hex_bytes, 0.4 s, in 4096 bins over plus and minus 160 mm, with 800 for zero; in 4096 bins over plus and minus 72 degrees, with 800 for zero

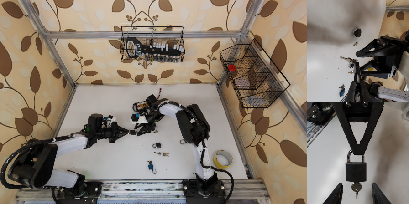R -96 810 442, -72 60 -34, -37 9 93, 44. L -156 786 422, 83 47 30, 42 -88 23, 4. Camera 892, -1 78 63, 100 1 0

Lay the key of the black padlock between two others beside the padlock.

7DC7E38147D57FD7FA88E800800800800800800FFF
